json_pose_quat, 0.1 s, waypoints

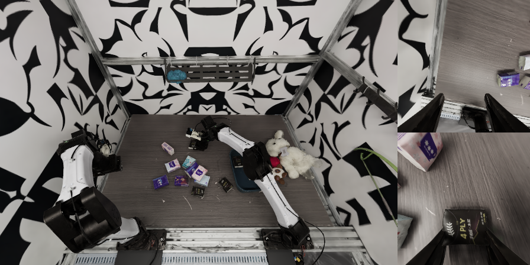R 483 82 15, 13 58 -80, 97 -23 0, 53. L 244 453 161, 14 2 -99, 25 -97 1, 67. Camera -54 65 801, 63 0 -78, 0 -100 0
{"right": {"position": [0.483, 0.082, 0.015], "rotation": [0.195, -0.745, -0.589, -0.244], "gripper": 0.053}, "left": {"position": [0.244, 0.453, 0.161], "rotation": [0.002, -0.989, -0.127, -0.071], "gripper": 0.067}}

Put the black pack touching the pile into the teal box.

{"right": {"position": [0.474, 0.066, 0.084], "rotation": [0.196, -0.741, -0.592, -0.248], "gripper": 0.046}, "left": {"position": [0.245, 0.453, 0.162], "rotation": [0.003, -0.990, -0.127, -0.068], "gripper": 0.068}}
